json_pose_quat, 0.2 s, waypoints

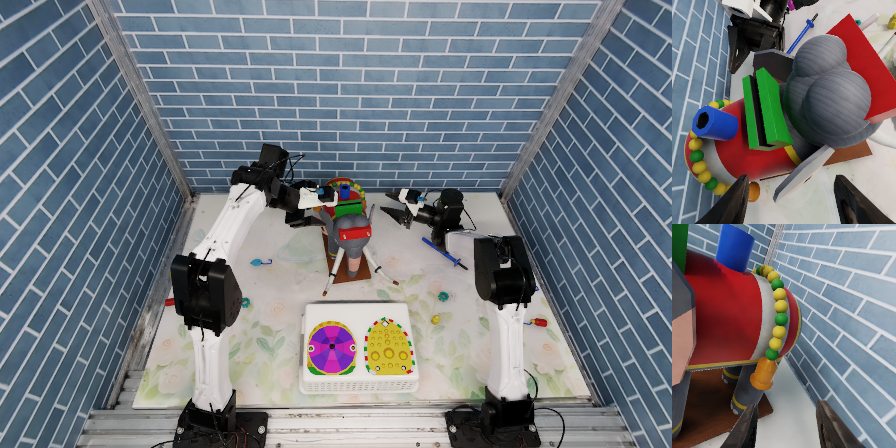R 568 -108 158, 42 91 -1, 83 -38 40, 41. L 457 87 238, 23 -72 -66, -92 7 -39, 62. Camera -123 63 882, 64 -2 -77, -1 -100 1
{"right": {"position": [0.568, -0.108, 0.158], "rotation": [0.248, -0.508, -0.498, -0.657], "gripper": 0.041}, "left": {"position": [0.457, 0.087, 0.238], "rotation": [0.145, 0.561, -0.717, 0.387], "gripper": 0.062}}

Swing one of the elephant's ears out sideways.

{"right": {"position": [0.569, -0.108, 0.153], "rotation": [0.251, -0.513, -0.497, -0.653], "gripper": 0.042}, "left": {"position": [0.448, 0.082, 0.244], "rotation": [0.162, 0.546, -0.723, 0.390]}}
